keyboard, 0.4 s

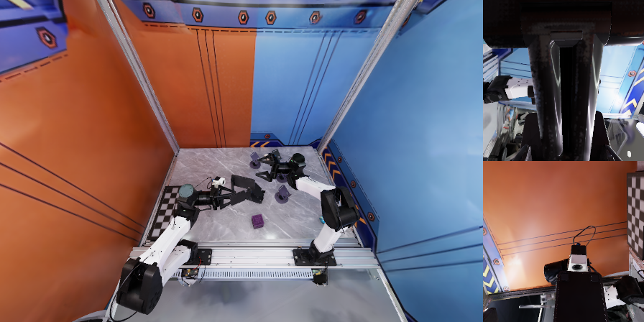R 90 608 465, -100 -4 -2, -4 98 -19, 93. L -37 595 300, 100 -5 4, -6 -98 17, 48. Camera 885, 0 76 64, 100 0 0

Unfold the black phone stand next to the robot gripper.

R> d59 w35 e9 L> a24 r6 w62 k11 q1 j4 x16
